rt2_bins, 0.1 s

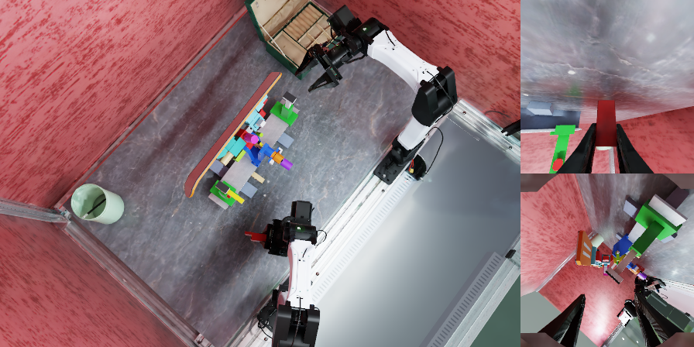R 367 -217 238, 28 87 -41, -73 -9 -68, 64. L 172 200 68, 44 32 -84, -52 85 4, 23. Camera 149 255 1323, 13 -16 -98, -77 -64 0

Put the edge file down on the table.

0 128 128 128 128 128 128 73 128 128 125 128 128 128 255
